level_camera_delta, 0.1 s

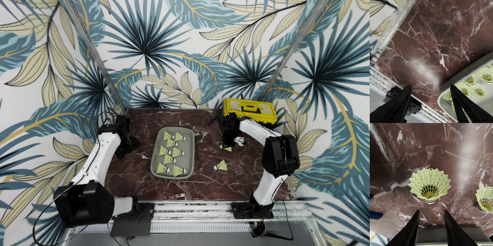R 275 736 408, -14 99 2, -16 0 -99, 45. L -289 639 302, -11 99 12, 71 0 71, 74. Camera 798, 1 78 62, 100 -2 0

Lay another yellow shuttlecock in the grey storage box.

R497534506500500500501 L500500500500500500501
